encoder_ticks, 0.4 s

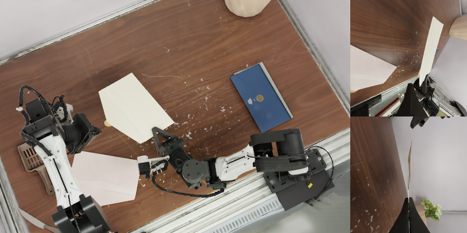R joints 72 109 45 61 61 -78, 273 55 148, 97 22 -11, 15 -17 97, 2. L joints 2 102 92 -78 39 -14, 339 211 184, 3 -63 -78, 25 -75 62, 0. Camera -50 149 1398, 26 -13 -96, -43 -90 0
2864,3292,2560,2743,2742,1158,2,2066,3209,3096,1155,2493,1889,0

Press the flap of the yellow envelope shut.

2870,3342,2556,2803,2747,1418,0,2086,3198,3024,1243,2595,1900,0
